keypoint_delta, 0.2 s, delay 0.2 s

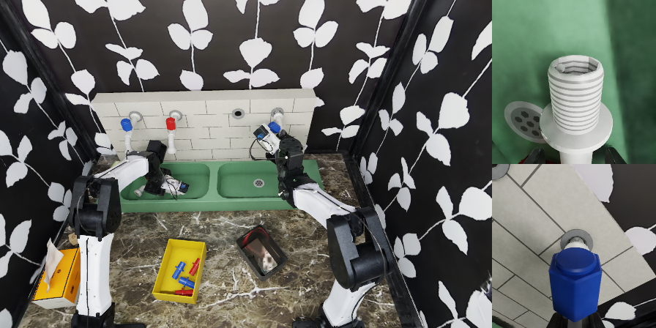R 117 596 661, 0 8 100, 67 -74 6, 21. L -324 855 637, -4 96 26, -24 25 -94, 44. Camera 889, 0 74 67, 100 0 0

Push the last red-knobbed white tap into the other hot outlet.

R499498511512486502486520499 L500500500510490540490511457
